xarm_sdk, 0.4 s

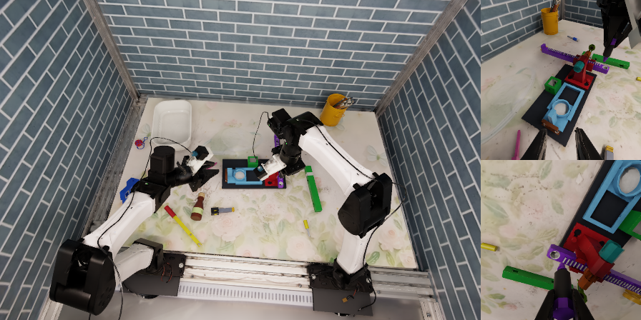R 305 -100 162, -1 1 -100, 85 52 0, 17. L 286 138 177, 51 -76 -41, -83 -56 1, 30. Camera -107 35 911, 51 2 -86, 7 -100 2
right.set_servo_cartesian([304.8, -100.0, 161.8, -179.9, -0.6, 121.3])
right.set_gripper_position(158)
left.set_servo_cartesian([285.6, 138.2, 176.8, 179.1, -65.9, -55.2])
left.set_gripper_position(276)

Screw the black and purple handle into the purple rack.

right.set_servo_cartesian([297.9, -103.8, 147.5, -180.0, 0.2, 123.7])
right.set_gripper_position(22)
left.set_servo_cartesian([272.6, 196.2, 176.8, 177.5, -55.1, -47.5])
left.set_gripper_position(282)
